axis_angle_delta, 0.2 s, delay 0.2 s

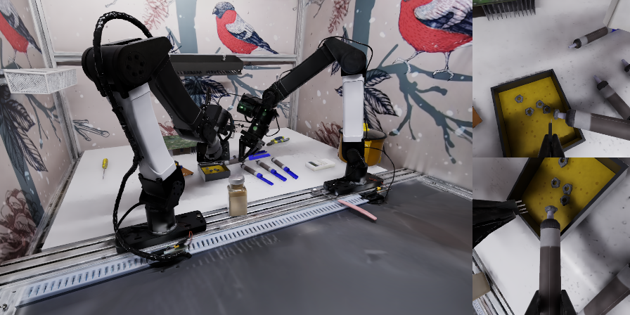R 218 -4 70, -8 54 -84, 59 -65 -48, 18. L 238 85 72, 68 -35 -64, -39 -91 9, 3. Camera -511 336 390, 85 -37 -37, -40 -92 0

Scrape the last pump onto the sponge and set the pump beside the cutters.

right position: 0.2 0.3 0.6; rotation: 0.94 -0.35 0.04 1.0; gripper: 0.0
left position: 0.0 0.0 0.0; gripper: 0.0
